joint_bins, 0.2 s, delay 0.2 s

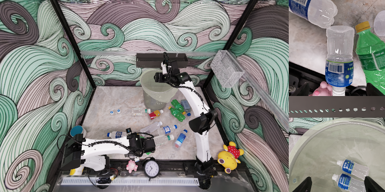R joints 25 125 142 -54 -1 17, 526 -54 325, 72 35 -59, 25 -94 -24, 75. L joints -76 78 55 -72 -20 -99, 100 125 113, 32 14 -94, 36 -93 -1, 79. Camera -129 54 890, 65 0 -76, 0 -100 0

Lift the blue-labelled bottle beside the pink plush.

128 128 128 128 128 128 206 127 131 118 142 128 131 216
